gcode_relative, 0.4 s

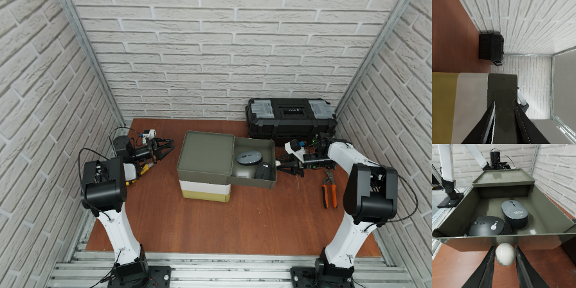R 361 -187 177, 9 93 -35, 99 -11 -3, 29. L 447 243 185, 42 -91 -1, 3 1 100, 30. Camera -122 59 880, 64 0 -77, 1 -100 1

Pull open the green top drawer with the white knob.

T1 G91 G1 X0.9 Y1.6 Z0.6 A0.0 B0.0 C-0.3 S10.2
T2 G91 G1 X0.0 Y0.0 Z0.0 A0.0 B0.0 C0.0 S29.8
